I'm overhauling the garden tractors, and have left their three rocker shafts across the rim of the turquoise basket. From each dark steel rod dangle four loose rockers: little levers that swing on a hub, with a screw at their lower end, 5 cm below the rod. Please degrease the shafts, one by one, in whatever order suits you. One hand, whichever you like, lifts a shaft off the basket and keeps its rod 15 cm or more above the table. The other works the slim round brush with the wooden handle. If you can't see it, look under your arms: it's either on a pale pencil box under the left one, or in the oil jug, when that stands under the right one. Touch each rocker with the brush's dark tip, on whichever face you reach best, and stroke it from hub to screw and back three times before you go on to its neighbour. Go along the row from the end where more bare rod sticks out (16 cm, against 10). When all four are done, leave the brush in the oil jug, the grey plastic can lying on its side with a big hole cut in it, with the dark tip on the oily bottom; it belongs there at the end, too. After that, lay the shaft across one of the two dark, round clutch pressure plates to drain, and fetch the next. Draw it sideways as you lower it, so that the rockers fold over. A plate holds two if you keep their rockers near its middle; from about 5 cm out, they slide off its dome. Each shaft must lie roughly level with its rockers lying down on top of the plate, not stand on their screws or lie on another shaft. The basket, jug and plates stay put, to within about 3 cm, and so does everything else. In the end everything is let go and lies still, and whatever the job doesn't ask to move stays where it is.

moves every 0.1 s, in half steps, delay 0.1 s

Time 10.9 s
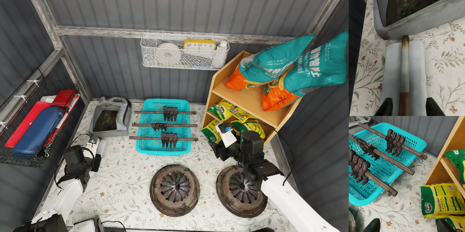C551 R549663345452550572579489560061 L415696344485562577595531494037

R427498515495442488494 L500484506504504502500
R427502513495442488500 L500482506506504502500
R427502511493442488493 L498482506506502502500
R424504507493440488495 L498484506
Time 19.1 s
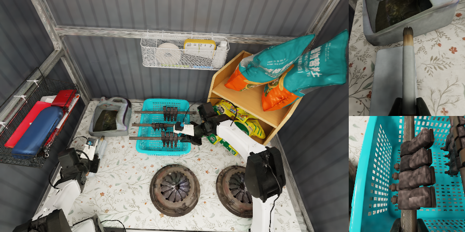C551 R520685354434574509503490600016 L420696343501558582597520485015

R470354496532498530490 L531478486506514500490
R466350498534498534490 L533484486504514498490
R477358491530508532490 L557480476504520494490
R487356481528518532490 L578466469509526489490
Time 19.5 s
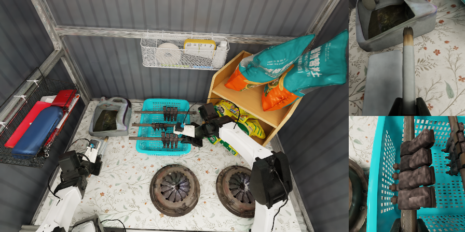C551 R520681351434574511506490599016 L426692341507555583596519480015

R483358489528514532490 L561470476507520491490
R484354493530516534490 L562476474505520488490
R476364508532510534490 L543492479501512490490
R486372499530516532490 L558484474503516486490
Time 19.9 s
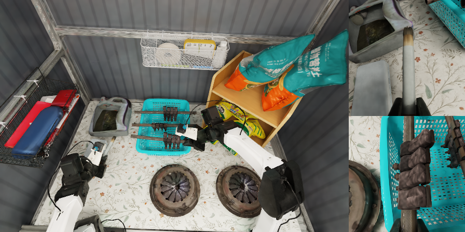C551 R522677346435574517516492598016 L435687337518550585594517470015

R488370495528520530490 L568476471507520484490
R493364488528526532490 L582468466509524481490
R486360501532518532490 L562476474505518486490
R486362503532520532490 L562478472505518484490
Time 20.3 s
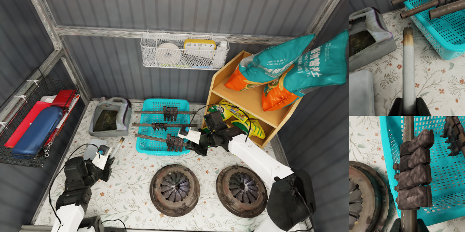C551 R525675340439576522528496596016 L446682333530543585591513461015

R488364503532524532490 L566478472505518484490
R496368494530528532490 L580474467507522482490
R490370501532522532490 L560478474505516486490
R488366507534522532490 L557474480505512486490
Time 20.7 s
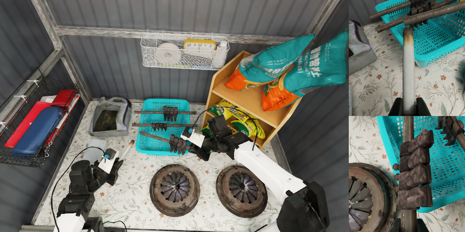C551 R527673335442577527540498591016 L458678328544537582586509450015

R490366507534526532490 L561476482505512484490
R498368498532530530490 L575472481507516484490
R492372507534522530490 L547472491509508487490
R495370508534524530490 L546464497513504487490
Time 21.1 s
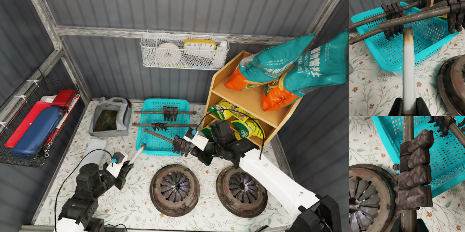C551 R530670330446578533552500586016 L471676323557534575579502439015

R497374508534528530490 L552460497515504485490
R502376500532532530490 L572456491517512483490
R496378504534524530490 L548460499515504485490
R497376508534526530490 L547460507515502483490
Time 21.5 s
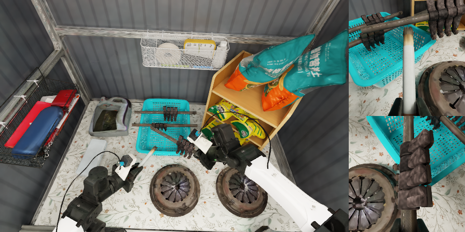C551 R532667326451579537562501578016 L481673319566528570573499432015

R497376512534528530490 L551458507517502483490
R499380510534530530490 L560456504517506483490
R497382514536524530490 L547456507517504483490
R495386520538520530490 L533454518517500483490
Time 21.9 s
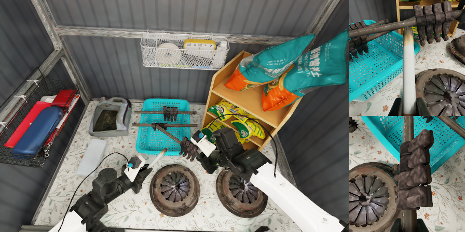C551 R534665322456580541570503571016 L491672318571524566568497427015

R490388527538516528490 L528456522517498483490
R488390529540514527490 L529460520515500485490
R484388529540512527490 L527460516515500487490
R484384531542510529490 L521458515515500487490
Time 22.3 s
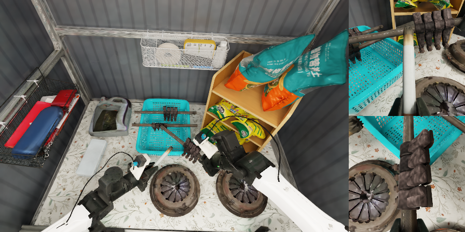C551 R535665320459581541574503567016 L495672320573521565567496426015

R482384533544510529490 L517454513515500487490
R480384537544508531490 L515454517515498487490
R478384538544506531490 L515458517513498489490
R479386540544506529490 L517460519513500489490
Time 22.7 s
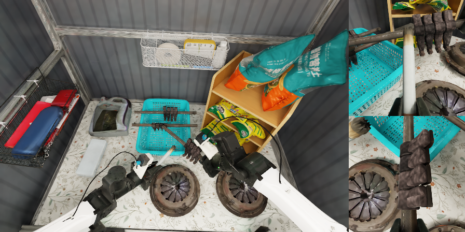C551 R536664319460582542576503565016 L498672321574519564566496425015

R479388540544504529490 L513456517513498489490
R479390540544504529490 L509452515513498489490
R477402540540502527490 L505448512513498489490
R473418544536502524490 L505450510513498491490
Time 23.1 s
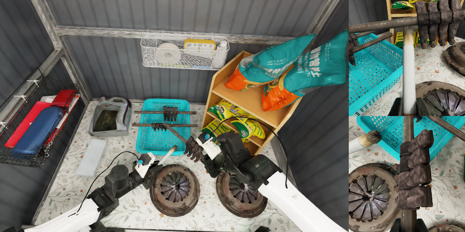C551 R537659319457577548576502565016 L499672322574518564566496425015

R473436544529502518490 L505452510511498491490
R475448540523502515490 L505452510511498491490
R478454534521500513490 L503458508509498491490
R480462529517500513490 L500472504508498493490
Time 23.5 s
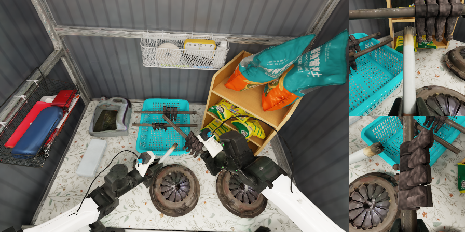C551 R535654321455572553577501564016 L499668323575514565566497425015

R484472525515500509490 L500488502
R487482519511500507490
R491490513506500504490
R495494508 L498504500
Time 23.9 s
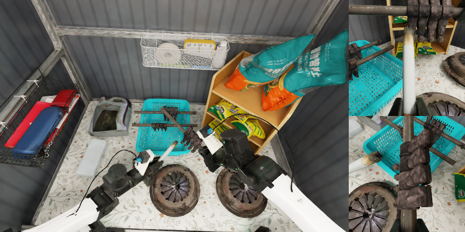C551 R533652324452567557577500564016 L500666323575511565566497425015

R498498504 L498506500
L500506500
L500506500
L500506500
L500506500
L500504500
L500506500
L517492511498502502490
L534478524
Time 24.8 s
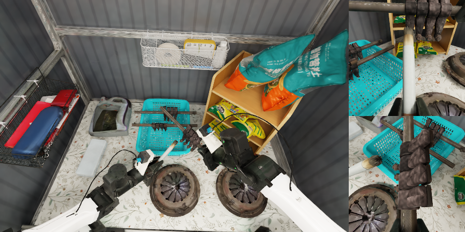C551 R533651324452566557577500564016 L500666323575512565566497425015

L536474526498504502490
L528478522
L515492513
L513502511
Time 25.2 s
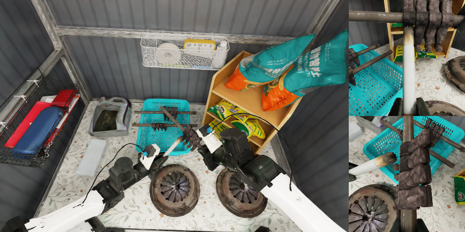C551 R533651324452566557577500564016 L505663327576513564565497424015

L513496509498502502490
L511492507
L506492506
L504498502
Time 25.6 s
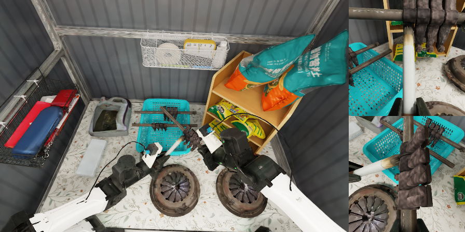C551 R533651324452566558577500564016 L506664328576514564565497424015

hold
hold
hold
L502496500
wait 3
